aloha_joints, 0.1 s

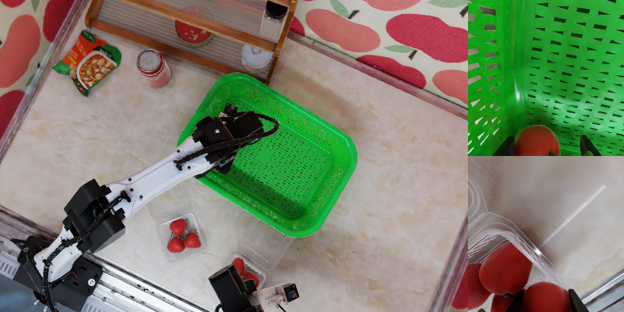R joints 54 86 48 -54 -1 103, 126 -125 45, -4 -3 -100, -75 -66 5, 37. L joints -30 138 119 -76 -6 -34, 396 93 33, -2 13 -99, 5 -99 -13, 55. Camera 335 -3 966, 9 4 -100, 43 -90 0
[-0.527, 2.416, 2.083, -1.320, -0.105, -0.592, 0.59, 0.944, 1.493, 0.830, -0.951, -0.011, 1.790, 0.40]

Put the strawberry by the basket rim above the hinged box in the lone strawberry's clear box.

[-0.522, 2.392, 2.023, -1.258, -0.106, -0.582, 0.59, 0.953, 1.507, 0.773, -0.816, -0.005, 1.757, 0.35]
